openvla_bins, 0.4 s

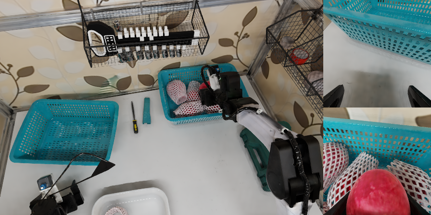R 197 -68 870, -21 -28 94, 96 -23 15, 70. L -345 278 704, -33 -35 88, 93 -28 24, 94. Camera 791, 0 -53 -85

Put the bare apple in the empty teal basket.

129 123 102 127 127 127 170 139 98 85 129 130 131 255
